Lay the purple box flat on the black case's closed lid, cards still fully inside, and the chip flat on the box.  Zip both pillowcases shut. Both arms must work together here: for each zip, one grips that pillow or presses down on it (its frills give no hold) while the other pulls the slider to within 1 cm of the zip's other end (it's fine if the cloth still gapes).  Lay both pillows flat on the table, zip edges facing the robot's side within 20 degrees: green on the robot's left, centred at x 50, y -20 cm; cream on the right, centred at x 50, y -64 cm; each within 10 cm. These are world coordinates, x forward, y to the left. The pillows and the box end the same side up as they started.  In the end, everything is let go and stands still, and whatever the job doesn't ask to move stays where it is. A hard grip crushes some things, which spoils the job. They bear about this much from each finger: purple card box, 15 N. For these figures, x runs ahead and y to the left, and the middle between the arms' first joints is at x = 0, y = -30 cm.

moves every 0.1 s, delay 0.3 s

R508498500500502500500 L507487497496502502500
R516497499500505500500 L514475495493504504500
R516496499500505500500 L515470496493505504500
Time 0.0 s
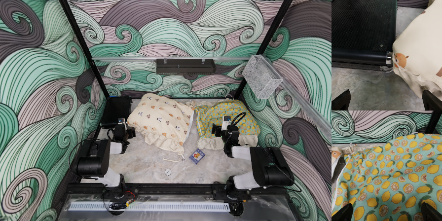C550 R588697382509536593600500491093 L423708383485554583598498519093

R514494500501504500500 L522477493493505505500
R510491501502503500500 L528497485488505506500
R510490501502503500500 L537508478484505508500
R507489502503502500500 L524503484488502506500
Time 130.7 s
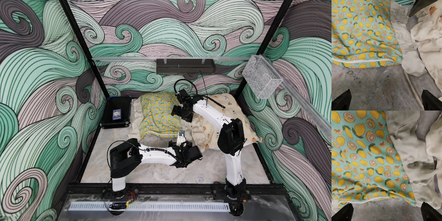C550 R517688389480593531591530471092 L513696351499553585600504499091

R498495503 L503500501
R499503501 L502498501
R500506499 L502498501
R501506499 L501498500
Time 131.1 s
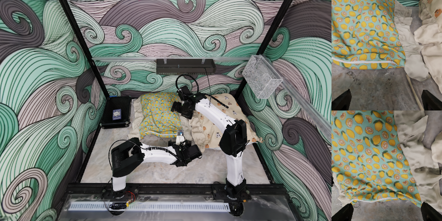C550 R516680392475589539589537474092 L513697353497553585600501502091

R501506499
R501506499
R501506499
R501506499
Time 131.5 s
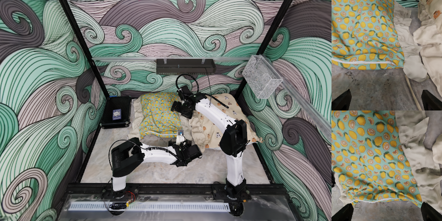C550 R515680392475588540589537474092 L514697353498552585600500502091

R501506500
R501506500
R501506500
R501506500
R501506500
R501505500
R500504499
R500504500
R500503500
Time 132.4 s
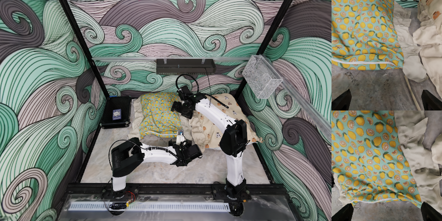C550 R516680392475588540589537474092 L514697353498552585600500502091

hold
hold
hold
hold
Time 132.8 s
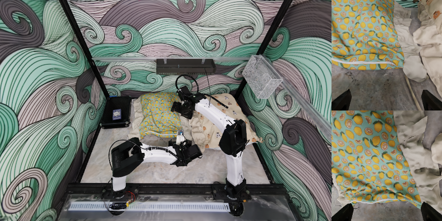C550 R516681392476589539589536474092 L513697353498552585600500502091

hold
hold
hold
hold
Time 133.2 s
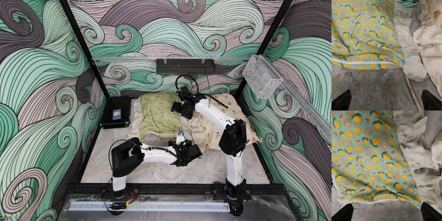C550 R516681392476589539590536474092 L513697353498552585600500502091

done
